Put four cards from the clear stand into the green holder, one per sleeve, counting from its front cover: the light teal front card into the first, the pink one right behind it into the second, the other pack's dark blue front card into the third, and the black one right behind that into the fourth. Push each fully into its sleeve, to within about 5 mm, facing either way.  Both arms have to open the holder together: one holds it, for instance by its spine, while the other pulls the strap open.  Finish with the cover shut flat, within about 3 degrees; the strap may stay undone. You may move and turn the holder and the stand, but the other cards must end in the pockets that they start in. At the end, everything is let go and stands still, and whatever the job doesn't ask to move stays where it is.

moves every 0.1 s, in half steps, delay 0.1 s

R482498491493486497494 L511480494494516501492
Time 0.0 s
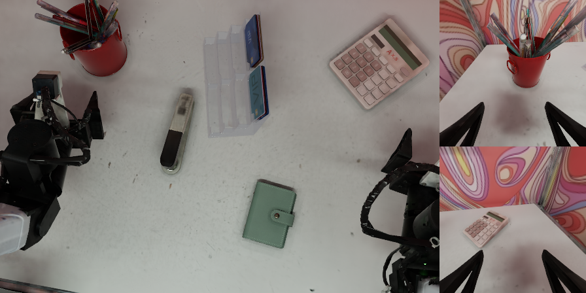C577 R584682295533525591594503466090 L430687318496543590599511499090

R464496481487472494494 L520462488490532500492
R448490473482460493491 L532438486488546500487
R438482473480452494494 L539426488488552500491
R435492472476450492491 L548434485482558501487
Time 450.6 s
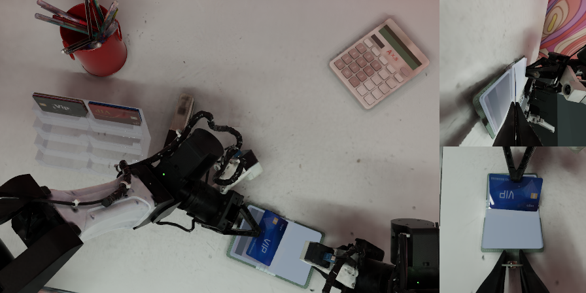C577 R539703246443579522539502592021 L513698259578546458543412483000

L504498499
L504498499
L504498499
L504498499
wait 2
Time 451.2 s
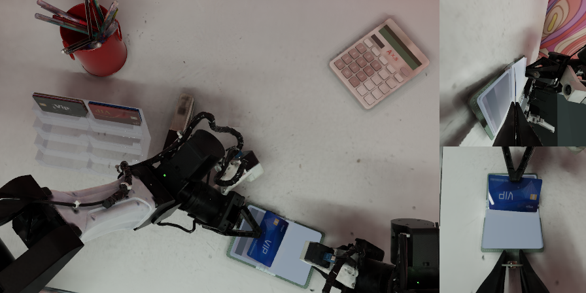C577 R539703246443579522539502592021 L513698258578546458543412483000

hold
hold
hold
hold
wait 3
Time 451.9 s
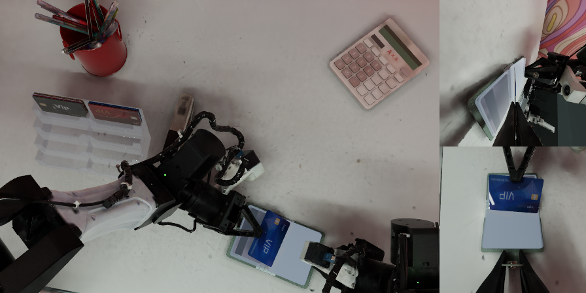C577 R539703246443579522539502592021 L513697258578546458543411482000

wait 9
L500502500
hold
hold
hold
hold
hold
hold
hold
hold
L500504500
L500504500
hold
L500504498
L498504498
L498504498
L498504498
L498504498
L498504498
L498504498
L498504498
L498504498
L498504498
L498504498
hold
hold
hold
L500502498
L502502498
hold
hold
hold
hold
hold
hold
hold
hold
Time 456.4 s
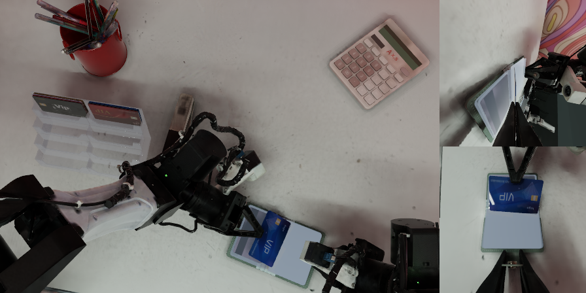C577 R539703246443579522539502592021 L514698258578546458543411482000

hold
hold
hold
hold
hold
hold
L500498498
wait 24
L498498502
hold
hold
hold
hold
hold
hold
hold
L502500500
L502500498
hold
hold
hold
hold
hold
hold
L502498502
hold
hold
L502498502
L502498502
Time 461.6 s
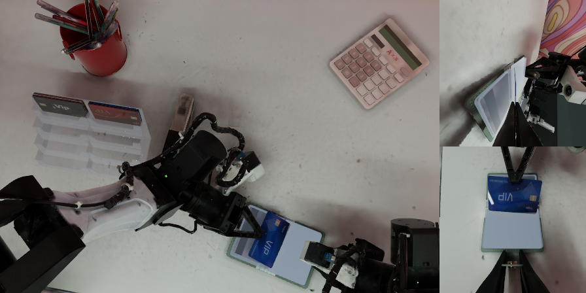C577 R539703246443579522539502592021 L514698258578546458543412483000

L502498502
L502498502
L502498502
L502498502
hold
hold
hold
L502498500
L504498499
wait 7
L502502500
L504502499
hold
hold
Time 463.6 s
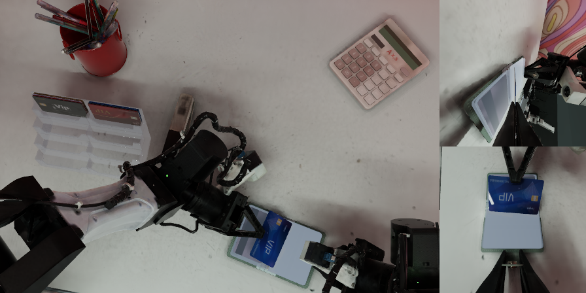C577 R539703246443579522539502592021 L514697258578546458543412483000

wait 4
L500498500500500498500
L502494500497500496500
L502490500497500493500
L502486498496502491500
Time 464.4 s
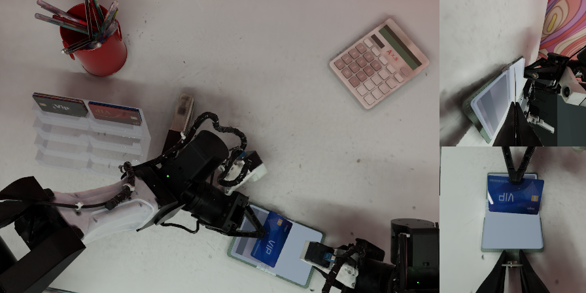C577 R539703246443579522539502592021 L514697258578546458544412483000

L502486498498502490500
L499488496498502490500
L499490496498502492500
L497490494497504493500
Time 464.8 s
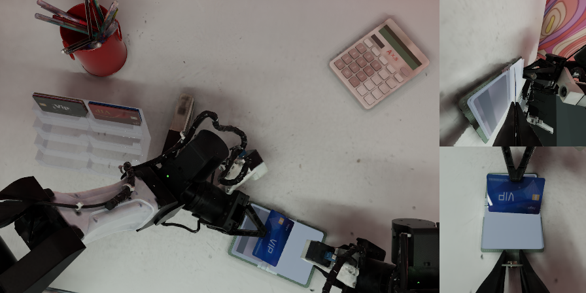C577 R540703246444579523540502592021 L515697258579545459543411484000

L499490494498504492500
L499490494498504492500
L497492494497504494500
L497494496497504494500
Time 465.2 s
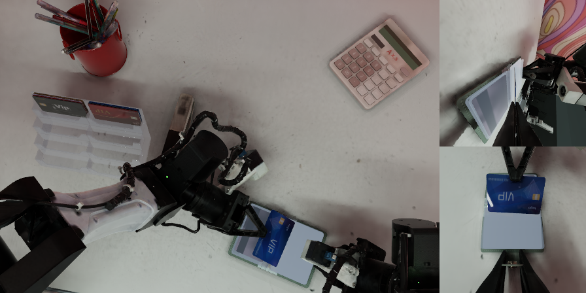C577 R540703246444579523540502592021 L515696258580544459541410483000

L497496496
L497498494
L495502497
L495504497
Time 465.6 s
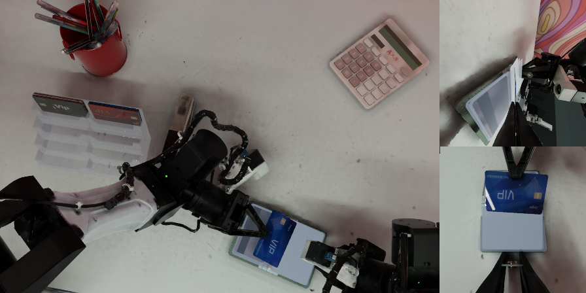C577 R540703246443579522540503592021 L515695258580542458539409483000

L495504497
L497506496
L498504498
L498504498
L498504498
L498504498
L498504498
L498504498
L498504498
L498504498
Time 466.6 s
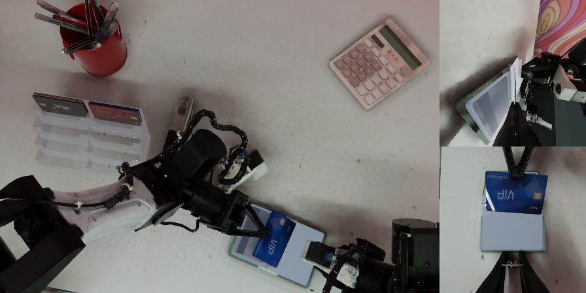C577 R539703246443579522540503592021 L515695258580542457538409484000

hold
hold
hold
hold
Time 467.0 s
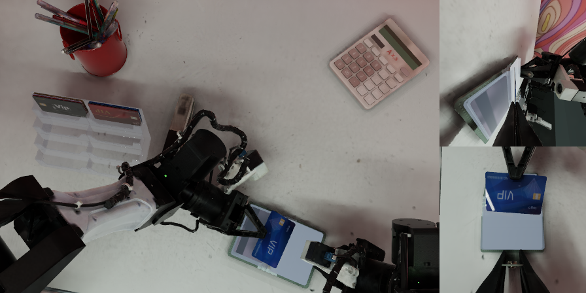C577 R539703246443579522540503592021 L515695258580542457539409484000

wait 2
L502498500500498498500
L504496499497498494500
L506492499496498491500
L511486502495498487500
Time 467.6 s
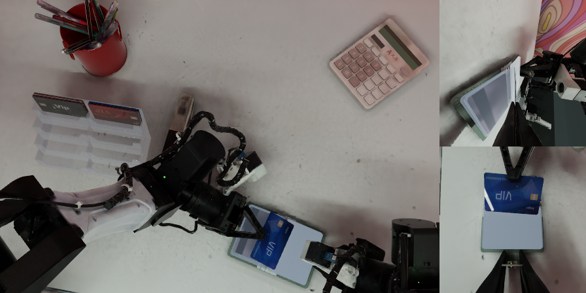C577 R539703246443579522539503592021 L514696257580541457538409485000

L513488502496500489500
L511490504498500492500
L509494504
L509496504
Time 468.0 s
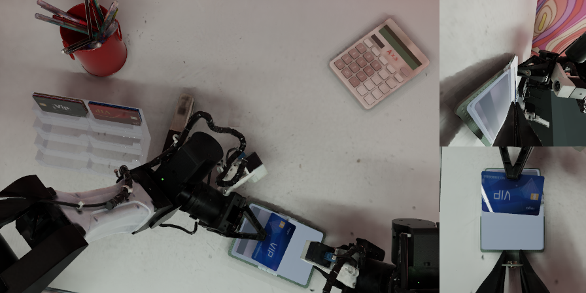C577 R539703246443579522539503592021 L515695257581538456536408486000

L507496505
L507496505
L507496505
L507498505
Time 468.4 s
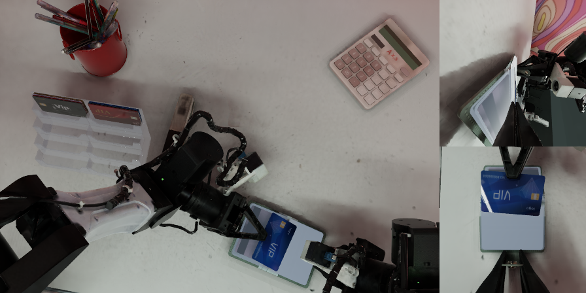C577 R539703246443579523539502592021 L515694257582537456535407486000

L505498505
L505500505
L503500506
L503500504
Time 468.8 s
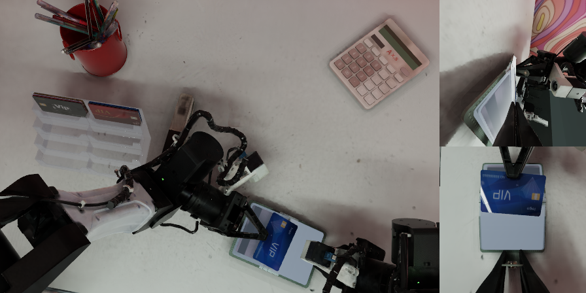C577 R539703246443579523540502592021 L515694257582536456534407487000

L503500504
L503500504
L503500504
L503500504
L503500504
L503500504
L503500504
L503500504
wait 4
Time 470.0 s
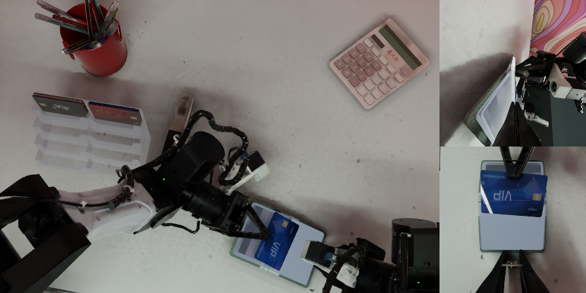C577 R539703246443579523540502592021 L516694257582536456534407486000

L502504500500496500500
L505506495502492500500
L509508492502490500500
L506512489502490500500
L502510491502492500500
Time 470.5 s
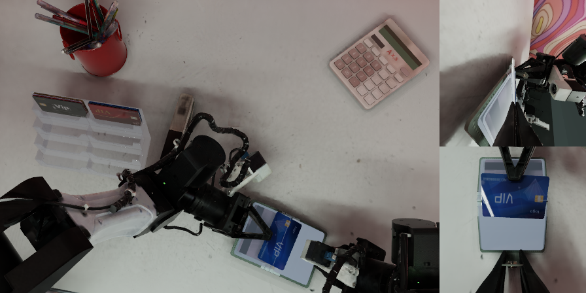C577 R540703246444579523540502592021 L517694257583537459534407486000

L499508494
L497508496
L495508497
L493508497
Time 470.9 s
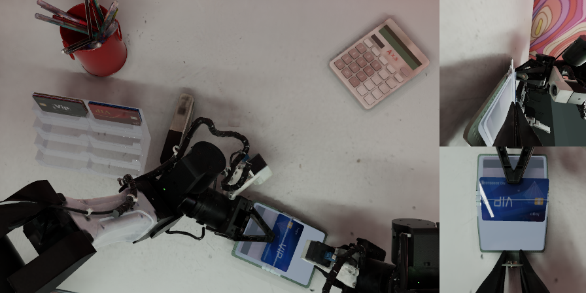C577 R540703246444580523540502592021 L518694256584536461534407486000

L493510497
L493508497
L495506497
L496506499
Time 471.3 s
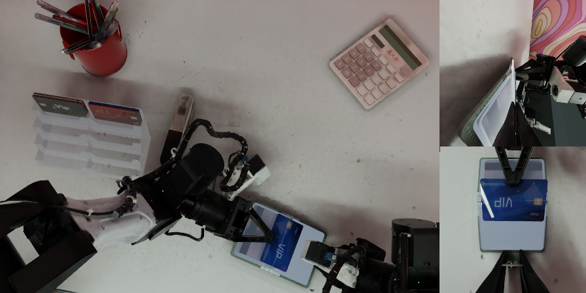C577 R540703246443579523540502592021 L518694256585536462533407486000

L498506498
L498504498
L498504498
L498504498
L498504498
L498504498
L498504498
L498504498
L498504498
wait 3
L503504495
L509506494
L515508491
L520510490
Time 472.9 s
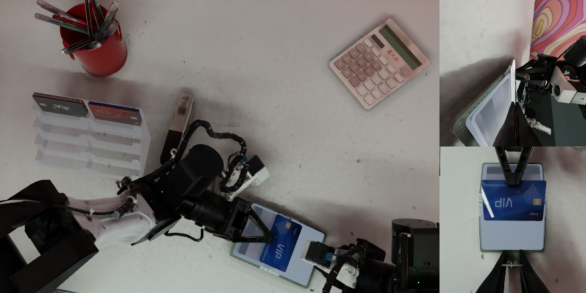C577 R540703246444579522540503592021 L517695256585537462534407486000

L524510489
R497498505 L526508489
R497498505 L526506489
R497496505 L530508486
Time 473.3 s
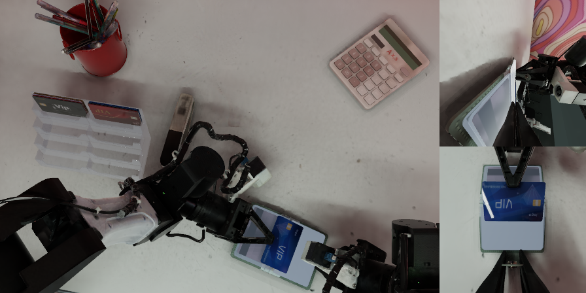C577 R540704245444580522540503592021 L518696256585536461533407487000

R497498505 L534508485
R495498505 L532508486
R495496505 L526506489
R495496505 L519506492
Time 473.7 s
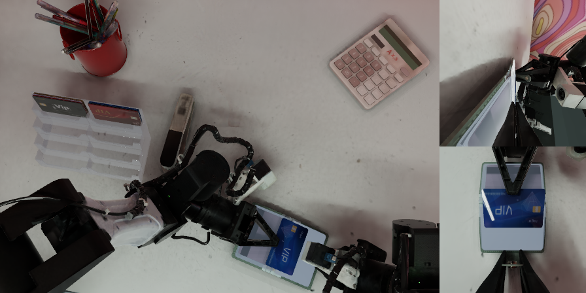C577 R540704246444580522539502592021 L520697254585535461533406486000

R494498503 L513506495
R495498505 L511506496
R496498503 L509506496
R496498503 L507506497
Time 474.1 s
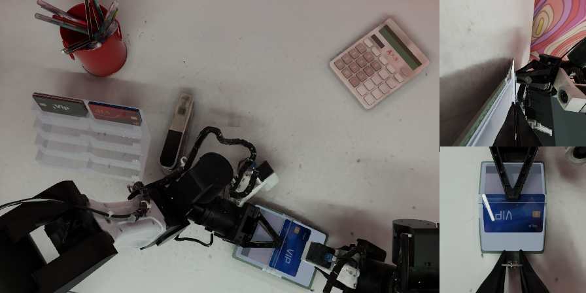C577 R540703246444579522539502592021 L522697254585536461533407486000

L506506499
L506504499
L504504497
L502504498
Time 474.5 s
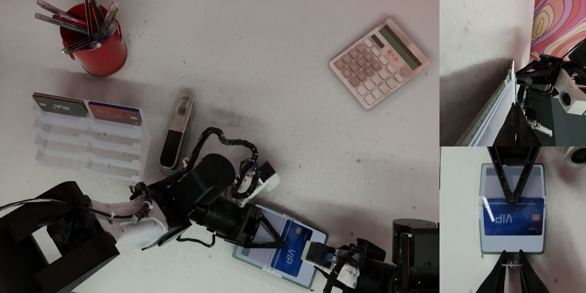C577 R540703246443579522539502592021 L522697254585536461533407486000

L502502498
L503504495
L507506495
L511508494
L513508493
L511508494
L509506494
L507506495
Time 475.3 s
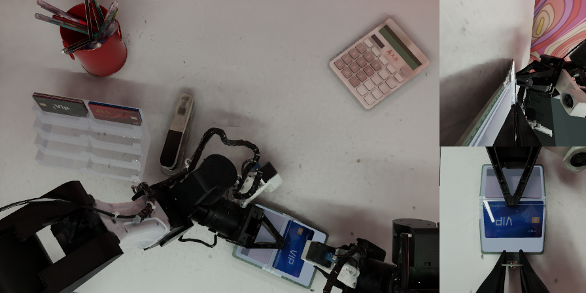C577 R540703246443579523540502592021 L523698254585535461533407486000

L507506495
L507506495
L507506495
L507504495
L507504495
L507504495
L505504495
L507506495
L511506494
L513506491
L515506491
L515506491
L513506493
L513506493
L513506491
L513506493
L511504494
L511504492
L511504492
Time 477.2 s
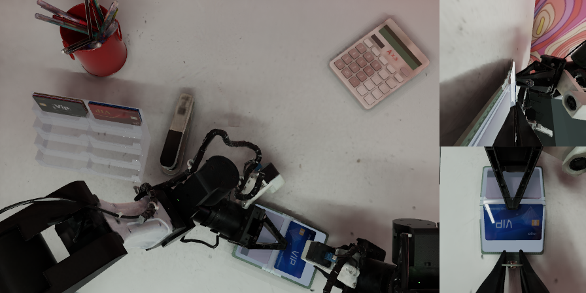C577 R540703246443579523540502592021 L524698253585536461533407486000

L511504494
L511504494
L505502495
L502498498
L502498498498500502514
L501498496498500502509
L502494498498500500506
R506504499 L504482499
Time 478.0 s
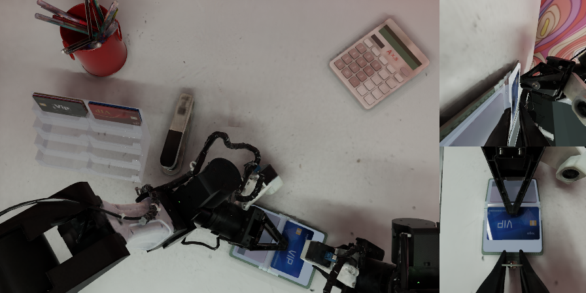C577 R539703246442578523539503592021 L524701253584539463537408487009

R506504499 L504480499499504494500
R506504499 L504478499499504494500
R506504499 L504478499499504494500
R506504499 L493480503501504496500
R506504499 L479482508502502500500
R506504499 L468482512507500507500
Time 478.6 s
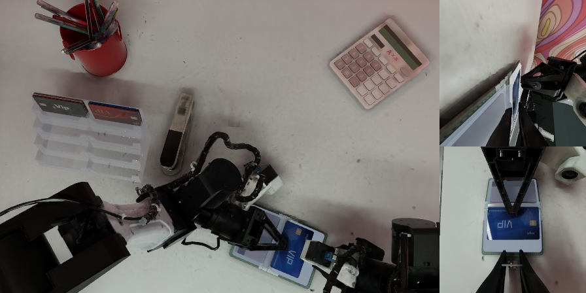C577 R539703246442578523539503592021 L523701253584540462537408486008

R506504499 L458482514511500514500
R504502499499502496509 L462468515516498528505
R504502497 L470462512520498539505
R504502497499502496517 L480460510525498546510
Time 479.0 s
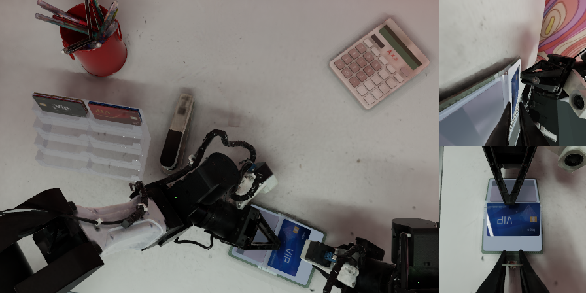C577 R539703246442578523539502592021 L520697254580547463544412483011

R506500497499502496517 L483466509528496550507
R526490489499502496510 L479492496527496556514
R545482481 L474512493528492560511
R562474472498508498500 L477518494532490559517
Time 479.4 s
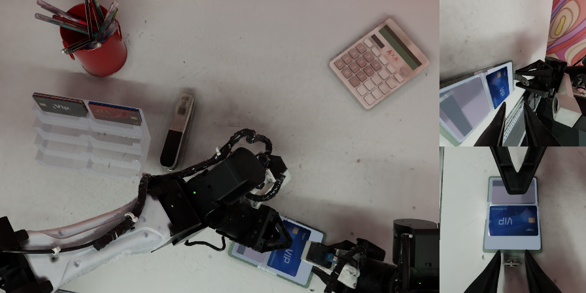C577 R541702246443578524540502592037 L523690254570566471559425471027

R559468466498510502500 L480516500535488556511
R551464458499520506500 L483514505537486554517
R542464455500528510500 L483520509537486552512
R523472461498520511500 L476528515527484544507
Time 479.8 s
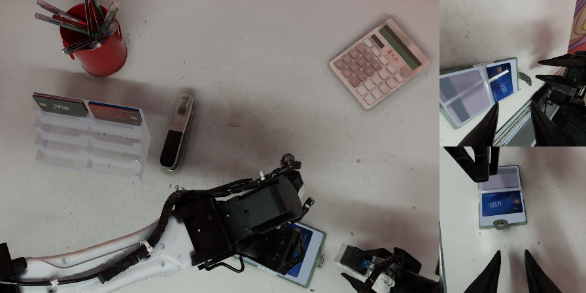C577 R553697244448578534552498585037 L525689250554583484573445461048

R513482461494520513500 L472534516522484543512
R509488460490518514500 L471530518522484539511
R512486465492522514500 L481522516521486535506
R508486470496518513500 L482516512520488531500
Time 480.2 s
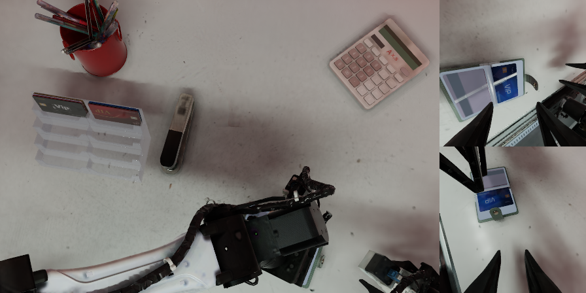C577 R558694241452577543564497577037 L526691250541591495582461458062

R495492474496510513500 L478516514515490524500
R488496480494502511500 L478516514518488529512
R483498485496498511500 L482518514521488535512
R486498489496498509500 L487516509523488534506
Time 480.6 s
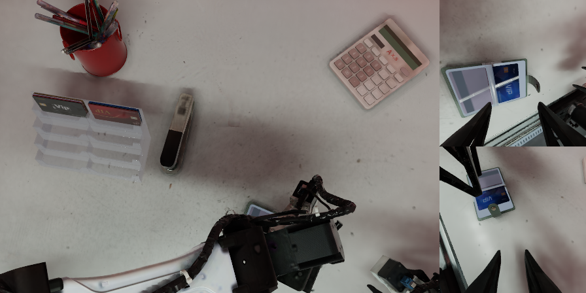C577 R560692239454576546569499572037 L527691249532595502586472457071

R486498490498498509500 L483516507526488538511
R488498490497500507500 L474518511528486541511
R490498492497500507500 L474516515528486541507
R493500495 L467516519523488532500
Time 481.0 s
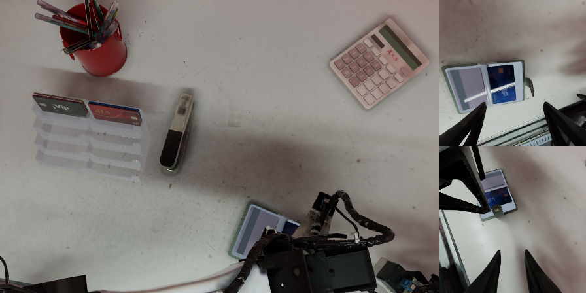C577 R559692238452575545568500573037 L531692247521597512589486456084

R495500497 L459512520515490526500
L458510524512490520500
L466508523509492517500
L472506522509492513500
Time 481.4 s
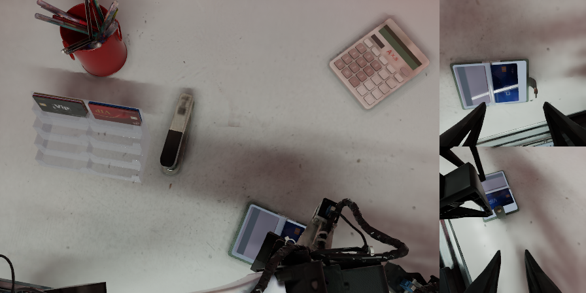C577 R559692238451575544568502573037 L530693246513598517590495457085

L476506521508492511500
L481506516506494509500
L486506511503496507500
L491506508
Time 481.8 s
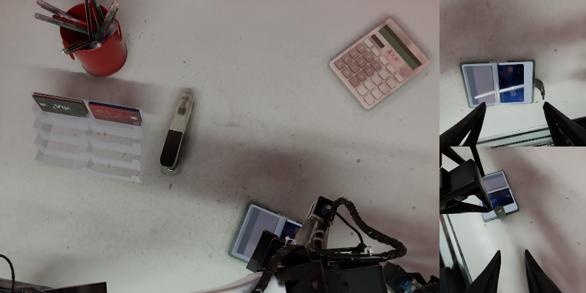C577 R559692238450575544568502573037 L527693248509598520591500458085

L497502505
hold
L503498504
hold
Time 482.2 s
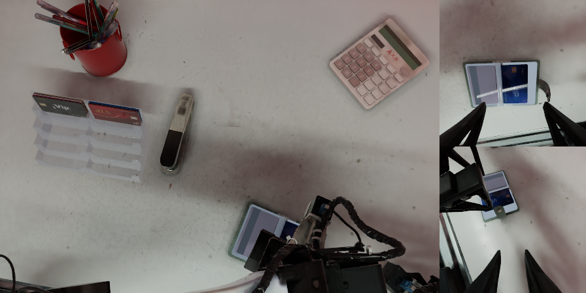C577 R559692238450575544568502573037 L527694248507598521591502459085

hold
hold
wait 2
L504512491505500495494
L505522485510498490494
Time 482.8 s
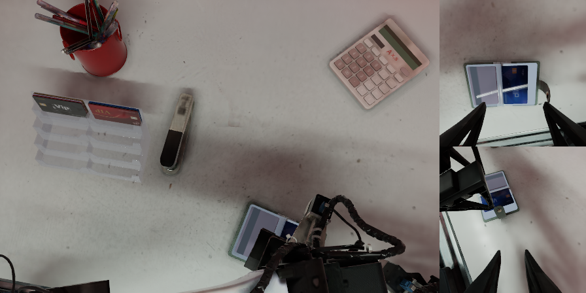C577 R559692238450575544568502573037 L527694249507597521591502460084

L505528483512498489500
L507524482512498488500
L518508486511498484500
L519502492509498484500
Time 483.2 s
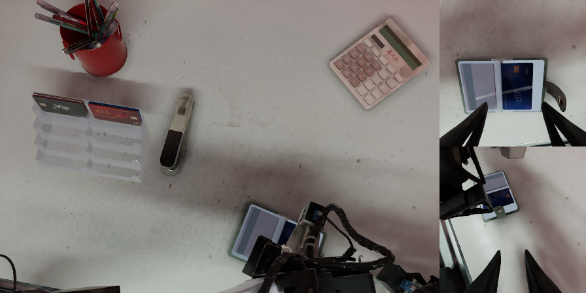C577 R559692238450575544568502573037 L526700247508597525592503461080

L513498493510498486500
L511500494508498488495
L507504495506500491495
L507502497504500491500
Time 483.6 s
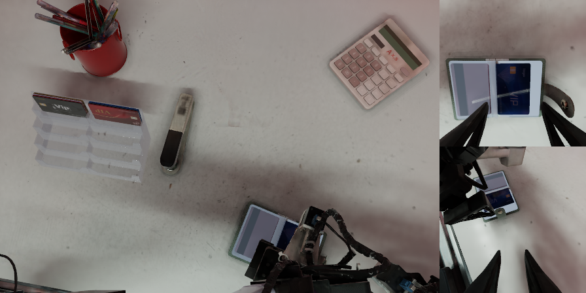C577 R559692238450575544568502573037 L527702247511595528592501462076

L506500497503500493500
L503498495503500493500
L501496496
L501496496
